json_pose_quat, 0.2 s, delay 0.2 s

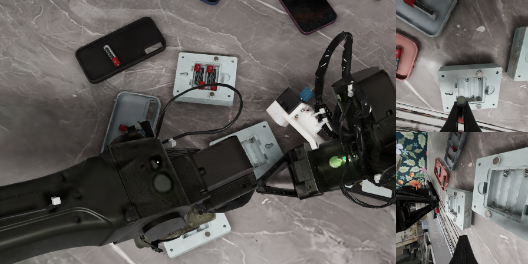R 176 -59 72, -14 83 -53, 25 -49 -83, 0. L 136 67 74, 13 -1 -99, 36 -93 5, 9. Camera 11 13 723, 35 3 -94, 1 -100 -3
{"right": {"position": [0.176, -0.059, 0.072], "rotation": [0.483, -0.864, -0.145, -0.002], "gripper": 0.000}, "left": {"position": [0.136, 0.067, 0.074], "rotation": [0.016, 0.981, 0.184, 0.061], "gripper": 0.009}}

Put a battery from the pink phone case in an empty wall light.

{"left": {"position": [0.142, 0.050, 0.064], "rotation": [0.022, 0.973, 0.211, 0.085], "gripper": 0.002}}
